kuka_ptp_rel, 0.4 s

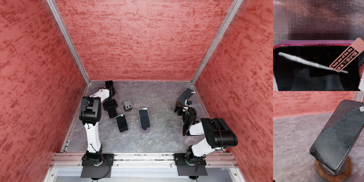R joints 1 91 13 62 9 6, 367 -331 106, 95 -16 -26, -17 -98 -3, 95. L joints -5 120 85 -55 0 -27, 383 271 25, -1 1 -100, 37 -93 -1, 71. Camera -118 59 877, 64 -1 -77, 0 -100 1

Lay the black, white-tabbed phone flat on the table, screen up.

L: PTP_REL {A1 0.00, A2 0.74, A3 -1.27, A4 2.01, A5 0.00, A6 0.00}
L: GRIP(57.8)
